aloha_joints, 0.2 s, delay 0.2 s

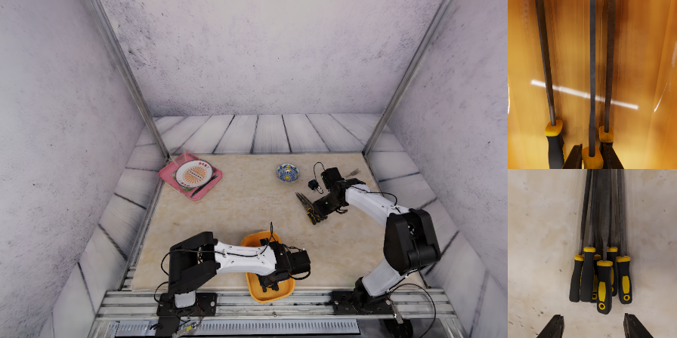R joints 14 95 65 -47 -3 -15, 330 -216 81, 21 12 -97, 47 -88 0, 44. L joints -78 103 66 -53 -7 -92, 86 8 37, 13 5 -99, 24 -97 -1, 14. Camera -133 60 888, 66 1 -75, -1 -100 -1
[-1.367, 1.797, 1.144, -0.923, -0.129, -1.604, 0.17, 0.244, 1.661, 1.135, -0.816, -0.056, -0.262, 0.51]

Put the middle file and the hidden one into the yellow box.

[-1.363, 1.746, 1.258, -1.092, -0.121, -1.598, 0.34, 0.244, 1.717, 1.085, -0.708, -0.051, -0.243, 0.69]
